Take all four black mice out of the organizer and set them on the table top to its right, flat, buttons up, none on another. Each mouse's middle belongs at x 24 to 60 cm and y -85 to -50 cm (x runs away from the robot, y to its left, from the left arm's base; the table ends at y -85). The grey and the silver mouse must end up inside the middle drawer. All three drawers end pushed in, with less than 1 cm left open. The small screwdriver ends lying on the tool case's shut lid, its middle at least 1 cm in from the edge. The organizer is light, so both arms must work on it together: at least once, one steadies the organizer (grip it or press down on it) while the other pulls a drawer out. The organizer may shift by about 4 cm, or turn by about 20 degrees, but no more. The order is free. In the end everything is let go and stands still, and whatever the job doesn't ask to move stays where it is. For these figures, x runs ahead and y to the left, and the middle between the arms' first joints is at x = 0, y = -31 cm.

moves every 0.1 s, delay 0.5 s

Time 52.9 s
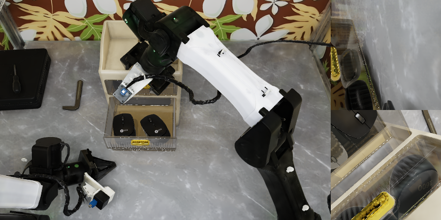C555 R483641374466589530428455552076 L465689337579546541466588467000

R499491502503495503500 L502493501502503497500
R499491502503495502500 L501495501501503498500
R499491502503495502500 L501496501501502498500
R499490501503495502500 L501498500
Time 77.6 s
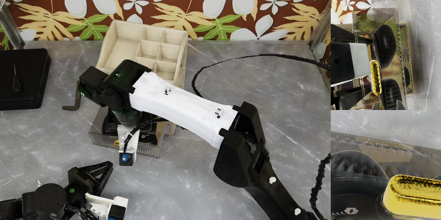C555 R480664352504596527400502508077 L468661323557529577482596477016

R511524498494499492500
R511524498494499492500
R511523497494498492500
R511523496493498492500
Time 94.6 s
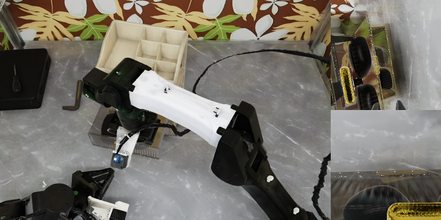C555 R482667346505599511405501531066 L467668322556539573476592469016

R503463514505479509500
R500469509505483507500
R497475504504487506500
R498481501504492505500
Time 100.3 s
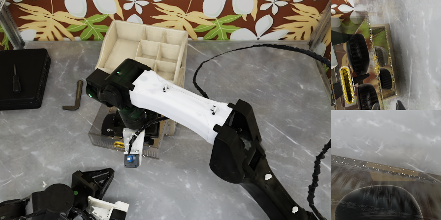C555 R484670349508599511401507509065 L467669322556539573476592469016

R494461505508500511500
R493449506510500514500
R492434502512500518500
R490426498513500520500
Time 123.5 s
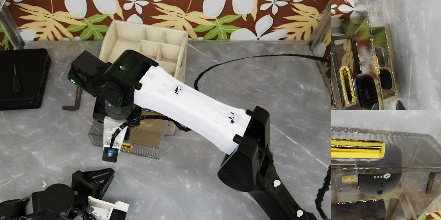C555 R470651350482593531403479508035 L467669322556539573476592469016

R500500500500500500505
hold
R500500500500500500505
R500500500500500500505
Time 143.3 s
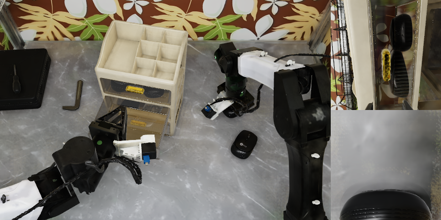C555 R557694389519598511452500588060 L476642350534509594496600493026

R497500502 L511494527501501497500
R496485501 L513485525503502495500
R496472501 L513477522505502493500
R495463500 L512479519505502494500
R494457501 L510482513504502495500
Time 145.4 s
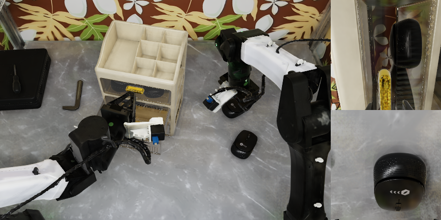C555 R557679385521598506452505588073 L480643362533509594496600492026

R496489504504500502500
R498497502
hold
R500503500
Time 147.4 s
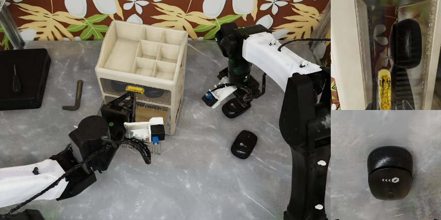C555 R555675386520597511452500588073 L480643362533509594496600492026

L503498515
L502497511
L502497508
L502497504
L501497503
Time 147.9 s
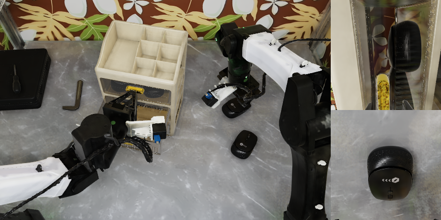C555 R555675386520597511452500588073 L481644365532510594495599491026

L501497503500501499495
L501497502500501499495
L501498502500501499490
L500500502500501500490
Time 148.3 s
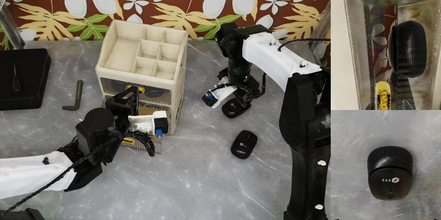C555 R555675386520597511452500588073 L482644367532510594495599491026

L500501502500501500491
L499500501500500500493
L498499495500500500494
L497499489500500500495
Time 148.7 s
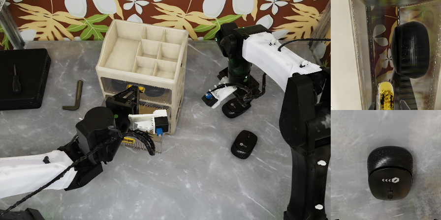C555 R555675386520597511452500588073 L482643368532509594496600492018

R493489492500497501500 L495500480500500500495
R487478484500494502500 L492500471500499500505
R481468477501491503500 L490500466
R484469480502493503500 L492500475
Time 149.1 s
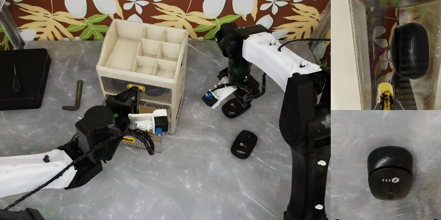C555 R555675386520597511452500588073 L482643368533510594496600491012

R485464478503492504500 L491500474
R486466475502491504500 L491500471
R483464471502489504500 L489500463
R487472476501491503500 L491500473
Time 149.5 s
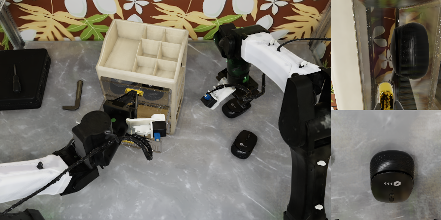C555 R552673384519598510449501586073 L481643362534510594496599491012

R486472475501490504500 L491500476
R486471474501490504500 L492500476
R482466471502488504500 L491500471
R486471476502490504500 L491500478
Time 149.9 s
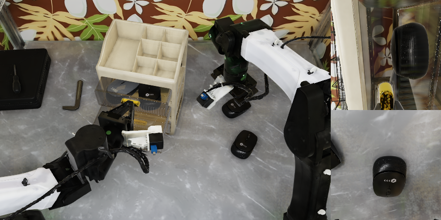C555 R547663379514598515443495582073 L479643354534510594496599491012

R485468477503490504500 L492500483
R484466477504489505500 L493500485
R479462474505487506500 L494500483
R484468479504490505500 L494500487
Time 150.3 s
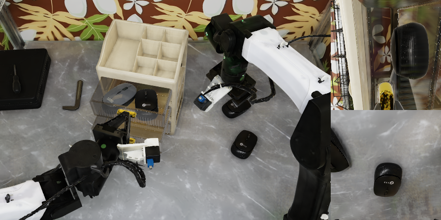C555 R542656372509598517437493577073 L477644346533510594496599491012

R484467479505489506500 L494500490
R483468478504489506500 L495500492
R477465474505486506500 L495500491
R483469479505489506500 L496500493
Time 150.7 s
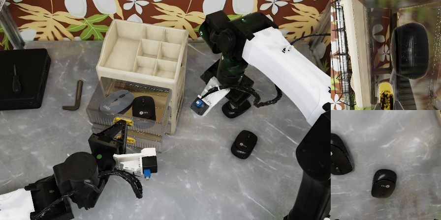C555 R536649366504598519430489571073 L476643341533510594496599491012

R481470480505489506500 L496500495
R479471480505488506500 L497500496
R470468478506485507500 L497500496
R464471480506484508500 L497500496502500500518
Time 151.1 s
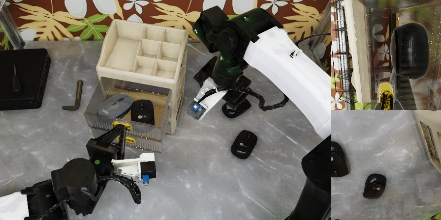C555 R530641360497598522424484563073 L476644339533510594496599491012

R461476484505484507500 L497500497502500500518
R459481489505484507500 L496501498501500500512
R455488493504485506500 L497506499
R454493496504485505500 L498507499
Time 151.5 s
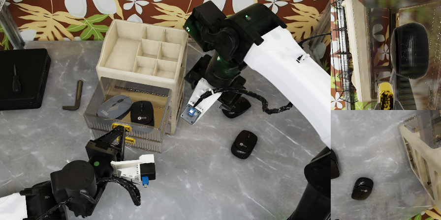C555 R520632353488596525418476552073 L475643339533510594496600491015

R452493497504485505500 L499506499
R467494499504489504500 L500504500
R467494499504489504500 L492504490496503503500
R464494500504489505500 L485504480492506505500
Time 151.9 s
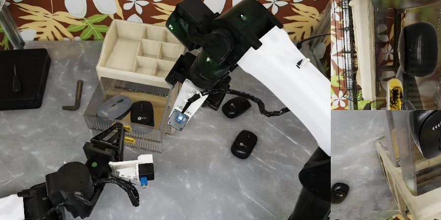C555 R509626349479594527413469539073 L475642338534507594498600493029

R454493500505486506500 L479503472489508505500
R465497499503489504500 L484506481490506506500
R482499498502493502500 L480512487488506510495
R495498498501496501500 L476518491487507512495
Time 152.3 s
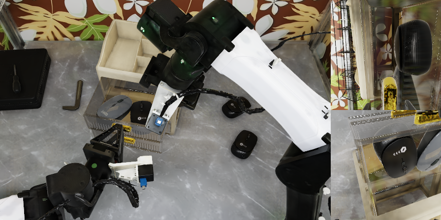C555 R497626349473593526410466529073 L474643337534509594495600492029

R498495498502497502500 L474512491487508509500
R498495498502497502500 L483509492489507506500
R498495499502497502500 L489511490489509506495
R498492499502498503500 L492510490490509505495
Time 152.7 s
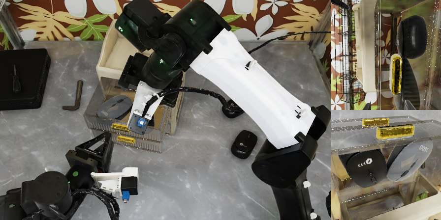C555 R486625349467591526410462519073 L469642330541515590494599486028

R498491499502499503500 L490504491491508503500
R499492499502499503500 L493500491493508502500
R500494499 L495500491494509502500
R500496499 L495499491495509501500
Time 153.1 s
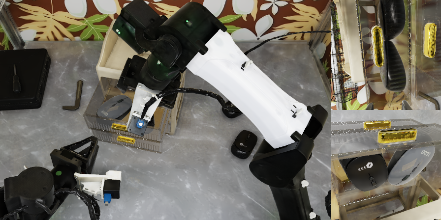C555 R486627349468591525409463518073 L461644329543526586486597478023

L495498491495509501500
R499503501 L497496490495509500500
R499503501 L502495490497509500500
R499503501 L505494491498509499500
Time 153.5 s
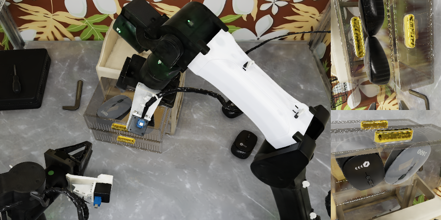C555 R486625349465590526410460516073 L457646328545534583482594472021

R500503501 L506494492499507498500
R500503501 L504492494500505498500
R500503501 L504491495501504498500
R500503501 L503490496501503497500
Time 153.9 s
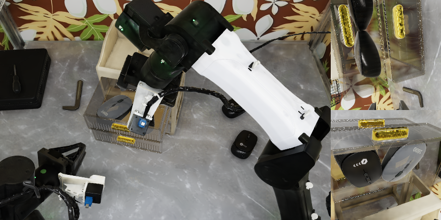C555 R486623349464589527410459516073 L453648328545539581479592467021

R500503501 L502491497501502497500
R500503501 L501494498
R500503501 L500498499
R500503501
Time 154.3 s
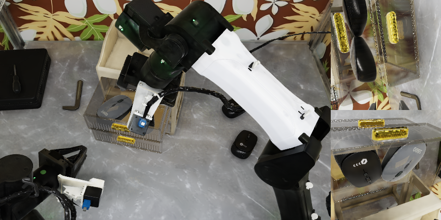C555 R486623349464589527410459516073 L454648327548540578477592467021

R500503501
R500503500
R500503500
R500502500
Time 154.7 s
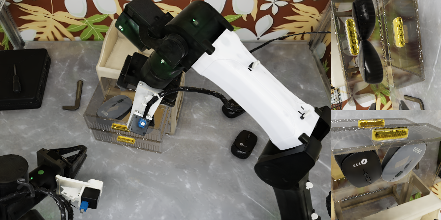C555 R486623349464589527410459516073 L455646326551538577478592468021

hold
hold
hold
R487508500499498501495
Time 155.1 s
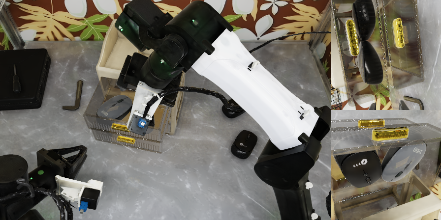C555 R486624349464590526410459516073 L455646326551538577479592468021

R475517500498495503495
R464524500498493504490
R458526499498491506490
R464525501499493506493
R472525503501495505500
R480521504501498504500
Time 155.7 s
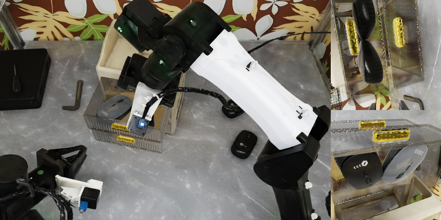C555 R484626349464590525410460516069 L455646326551538577479592468021

R482514505503498505500
R483505504503499506500
R485504504503499505500
R490505501501499503500
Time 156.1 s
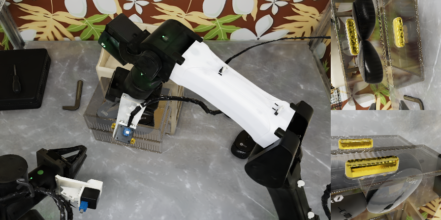C555 R474640349462591518409460512059 L455646326551538577479592468021

R491505501
R492504500
R493504500
R493503500
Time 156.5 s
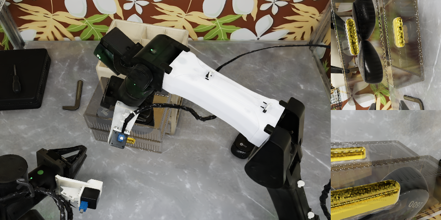C555 R471644351460590520410457511059 L455646326551538577479592468021

R494502501
R494501503
R494499505
R495495508
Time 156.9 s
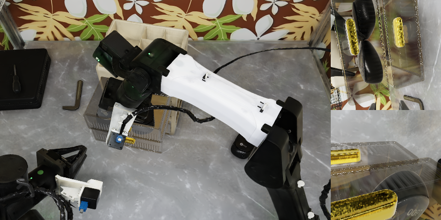C555 R469645351459589520411456510059 L455646326551538577479592468021

R497494509
R499493510
R501494510
R502495511
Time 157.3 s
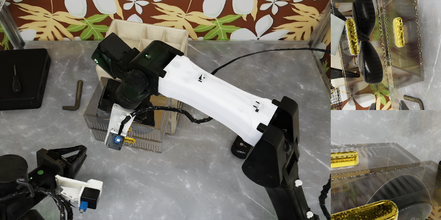C555 R468648352459589519410457510059 L455646326551538577479592468021

R502496509
R501496506
R501496503
R503490499
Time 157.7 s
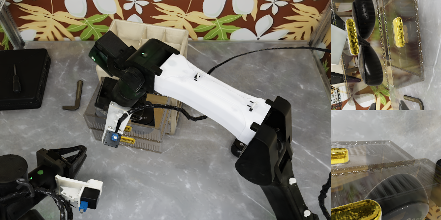C555 R466647354458589519411456509059 L455646326551538577479592468021

R505484497
R509475494
R513468492
R521470492504503496500
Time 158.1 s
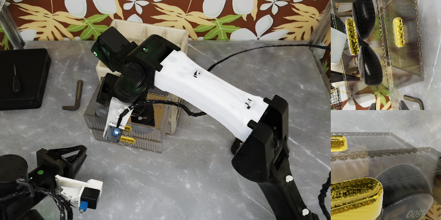C555 R467647356458589519411456510059 L455646326551538577479592468021

R529474493508507490500
R527480496508507491500
R527479496509508490506
R527476497510508491506
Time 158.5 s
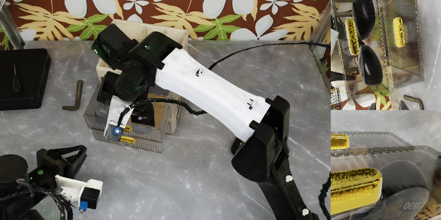C555 R468644355458589519411456509059 L455646326551538577479592468021

R528474498511509492500
R523477498509508494500
R521477499509507495500
R520478499508507496500
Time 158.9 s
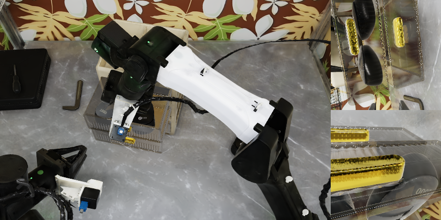C555 R473642354468592524407465511061 L455646326551538577479592468021

R519478499508507496500
R519476499508506497500
R519475499508506497500
R519476499508506497500
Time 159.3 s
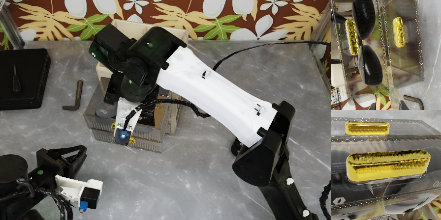C555 R478641353477593530405472513064 L455646326551538577479592468021

R516476499508505499500
R513478498507504500500
R511479498506504501500
R510481498505503501500
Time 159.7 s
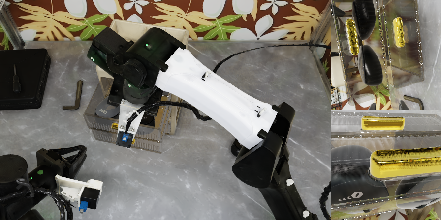C555 R481640353484593534404478516064 L455646326551538577479592468021

R509484499504503501500
R509484499504502501500
R507486498503502501500
R505490498
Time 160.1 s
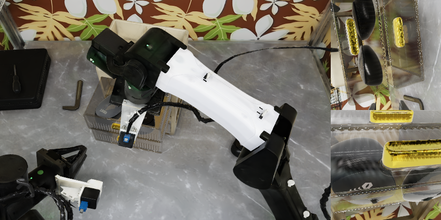C555 R483638353487592538404479517064 L455646326551538577479592468021

R502497499
hold
R499500502
R498500501
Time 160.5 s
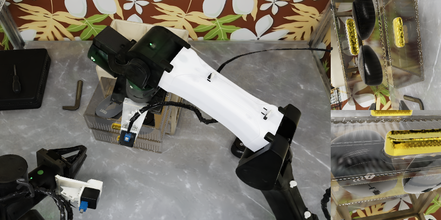C555 R484635353487590541404478518064 L455646326551538577479592468021

R498500501
R498501501
R499503501
R499503501
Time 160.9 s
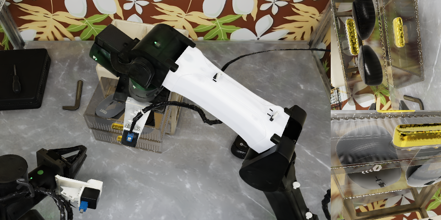C555 R485634353488590541404478519064 L455646326551538577479592468021

R499504501
R499504501
R498512503503502494500
R498520506507503489500
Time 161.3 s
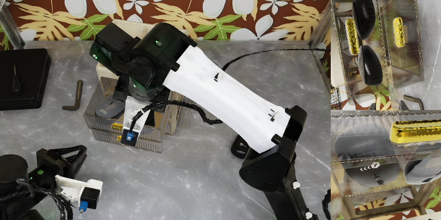C555 R485633353487590542404477518064 L455646326551538577479592468021

R497528508511505484500
R498531508513506482500
R500529508509505485500
R502525508505504489500
R504519507503503492500
R504518505501502493500
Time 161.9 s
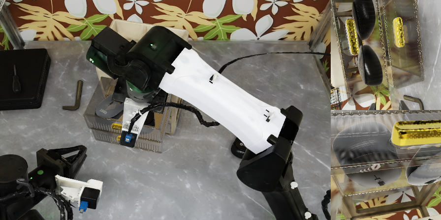C555 R485636353494589546403483519064 L455646326551538577479592468021

R503517504500501494500
R503518505499501494500
R503516505499501495500
R504514505499500495500
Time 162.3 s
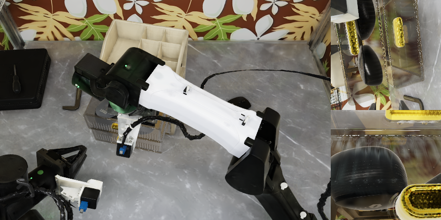C555 R484644355505586551402493521064 L455646326551538577479592468021

R503513503499500496500
R502513502499500496500
R500513501498500497500
R498513501496499498500
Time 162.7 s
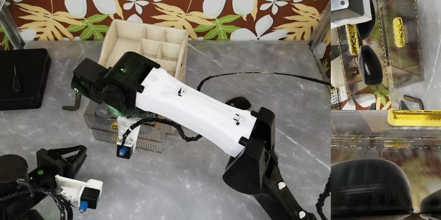C555 R484647355508585552402497521064 L455646326551538577479592468021

R496513501496499499500
R494513501496498499500
R496513500496499499500
R496513499496498499500
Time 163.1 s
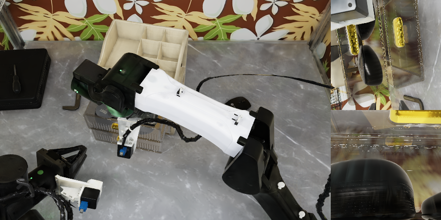C555 R484647356509585553402497522064 L455646326551538577479592468021

R497513497492498500500
R497513495489496502500
R496514492486495504500
R497514490484494504500
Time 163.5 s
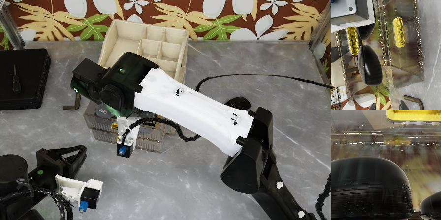C555 R484647357509584553403497522064 L455646326551538577479592468021

R495513488486495504500
R494512487488496504500
R495511488490497503500
R495510489492497502500
